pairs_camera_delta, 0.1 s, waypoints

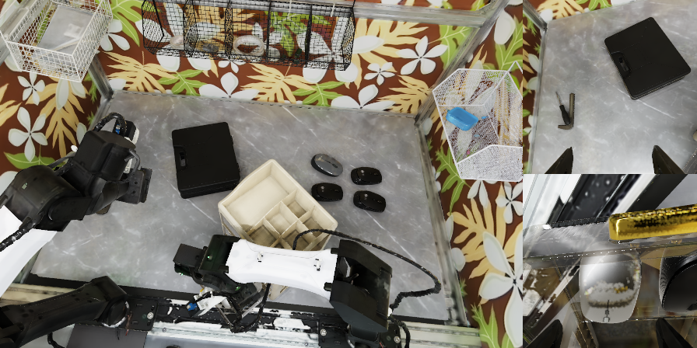R -54 272 779, 8 48 87, -54 -71 44, 73. L -272 -1 674, -3 -19 98, 97 23 7, 66. Camera 887, 3 -52 -86

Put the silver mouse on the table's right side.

R: position x=-1 y=+10 z=+16 rotation rx=+0.6 ry=-0.3 rz=+0.2 grip=+1 | L: position x=+0 y=+0 z=+0 rotation rx=+0.1 ry=-0.4 rz=-0.2 grip=+1
